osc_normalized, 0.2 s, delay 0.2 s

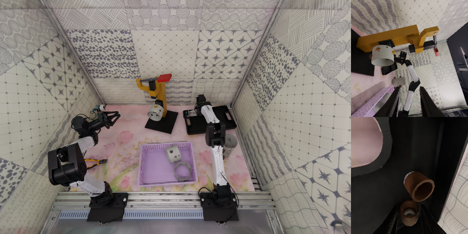R 607 -256 26, 42 -1 -91, 91 6 42, 36. L 399 284 280, 56 -82 7, -19 -5 98, 32. Camera -118 -60 895, 63 -1 -78, 0 -100 1

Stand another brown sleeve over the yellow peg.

[0.004, -0.002, -0.002, 0.000, 0.000, 0.000, 0.24, 0.000, 0.000, 0.000, 0.000, 0.000, 0.000, 0.31]
